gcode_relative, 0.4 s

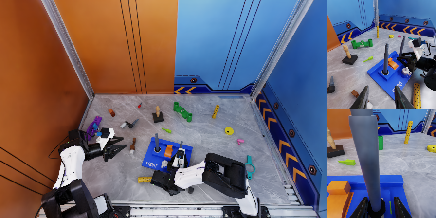R 260 -32 50, 93 -28 -23, -29 -96 0, 36. L 246 243 205, 45 -86 -25, -88 -47 0, 40. Camera -135 49 872, 66 1 -75, 1 -100 -1

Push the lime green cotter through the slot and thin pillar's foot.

T1 G91 G1 X-26.4 Y20.4 Z19.2 A-0.6 B1.0 C1.3 S35.3
T2 G91 G1 X0.0 Y0.0 Z0.0 A0.0 B0.0 C0.0 S40.0
